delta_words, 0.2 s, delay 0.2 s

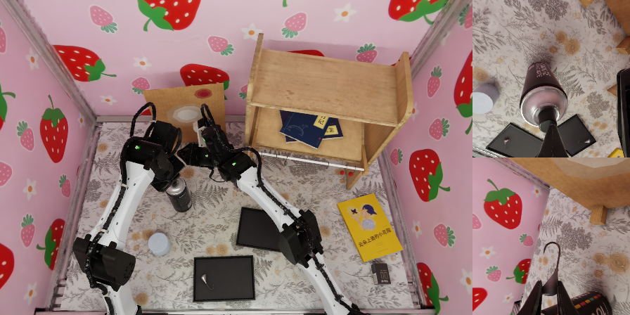R -170 883 486, -80 49 35, 59 76 27, 18. L -194 868 393, 5 98 19, 68 -18 72, 0. Camera 1085, 0 88 47, 100 0 0

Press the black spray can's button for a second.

R right 0 tipaway 0 close 18 L down 16 near 3 tipnear 1
